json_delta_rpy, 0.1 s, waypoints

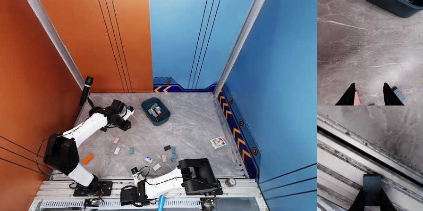R 3 34 9, 29 16 -94, 49 -87 1, 23. L 342 148 117, 30 -24 -92, -56 -82 3, 44. Camera -126 -61 874, 64 0 -76, -1 -100 -1

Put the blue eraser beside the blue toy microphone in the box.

{"right": {"position": {"x": 12.6, "y": 2.6, "z": 79.9}, "rotation": {"roll": -0.4, "pitch": 0.6, "yaw": 0.2}, "grip": 0.12}, "left": {"position": {"x": -51.3, "y": 71.8, "z": -39.6}, "rotation": {"roll": 2.8, "pitch": 1.2, "yaw": 11.7}, "grip": 0.46}}
